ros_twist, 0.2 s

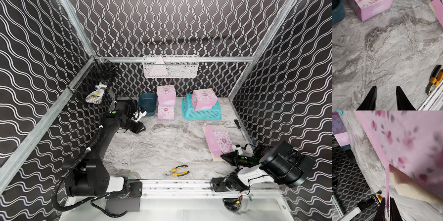R 145 -305 47, 42 71 -57, -48 -35 -80, 6. L 307 202 178, 23 -51 -83, -61 -74 29, 30. Camera -60 72 799, 63 -3 -78, -5 -100 0

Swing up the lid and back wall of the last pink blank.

right_twist: {linear: {x: 0.000, y: 0.002, z: 0.000}, angular: {x: 0.00, y: 0.02, z: 0.00}}
right_gripper: {position: 0.004}
left_twist: {linear: {x: 0.000, y: 0.000, z: 0.000}, angular: {x: 0.00, y: 0.00, z: 0.00}}
left_gripper: {position: 0.030}
